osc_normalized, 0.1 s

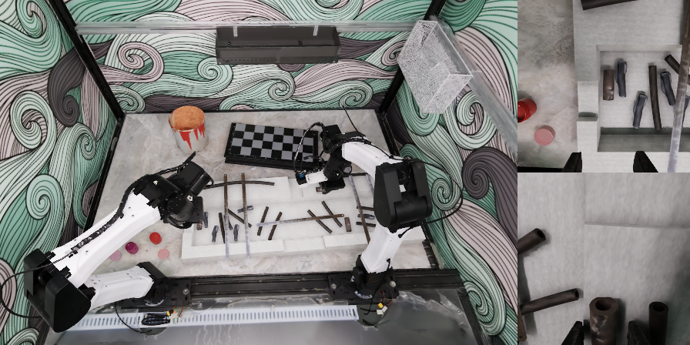R 313 -228 67, 0 9 -100, 99 12 1, 30. L 183 198 156, 28 1 -96, 5 -100 0, 36. Camera -180 21 918, 55 -3 -83, -4 -100 1

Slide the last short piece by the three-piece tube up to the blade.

[0.000, 0.000, 0.000, 0.000, 0.000, 0.000, 0.87, 0.000, 0.000, 0.000, 0.000, 0.000, 0.000, 0.23]
